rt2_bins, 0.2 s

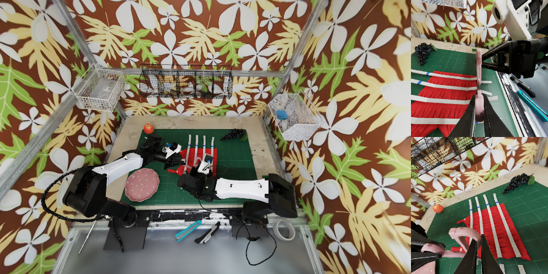R 228 -56 187, 93 0 -37, -14 -93 -35, 9. L 237 33 179, -13 -94 -31, -98 7 20, 9. Camera -119 -60 880, 60 -3 -80, -2 -100 2

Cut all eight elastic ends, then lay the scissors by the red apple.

0 128 128 128 129 128 129 255 128 128 128 128 128 128 255
